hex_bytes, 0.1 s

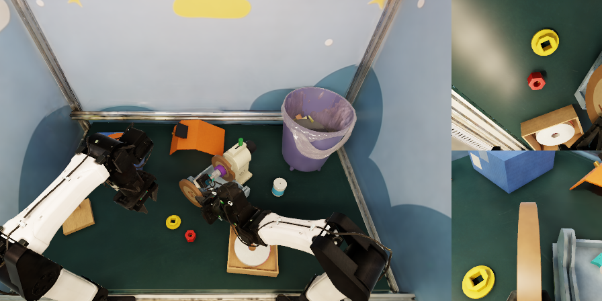R -70 743 427, -68 43 59, 65 1 76, 12. L -208 668 361, 21 98 -1, 48 -10 87, 38. Camera 882, 1 76 64, 100 -2 0

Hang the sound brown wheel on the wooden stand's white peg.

80075280E85B8117D3FFF8027FE81C8347E07A1987
